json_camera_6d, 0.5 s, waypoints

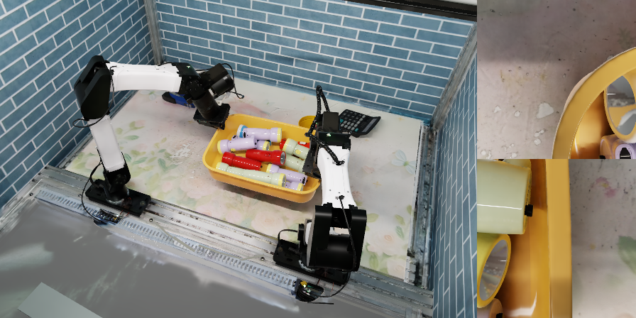R 235 43 1131, 13 31 94, 93 29 -23, 8. L -55 -103 1271, 31 43 85, 90 15 -40, 8. Camera 992, 0 -70 -72
{"right": {"position": [0.235, 0.043, 1.131], "rotation": [0.348, -0.904, 0.247, 0.928, 0.295, -0.229], "gripper": 0.008}, "left": {"position": [-0.055, -0.103, 1.271], "rotation": [0.302, -0.891, 0.340, 0.902, 0.151, -0.404], "gripper": 0.008}}

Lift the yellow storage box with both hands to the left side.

{"right": {"position": [0.048, 0.004, 1.183], "rotation": [0.376, -0.877, 0.300, 0.915, 0.302, -0.267], "gripper": 0.000}, "left": {"position": [-0.238, -0.149, 1.331], "rotation": [0.315, -0.889, 0.332, 0.898, 0.167, -0.406], "gripper": 0.000}}
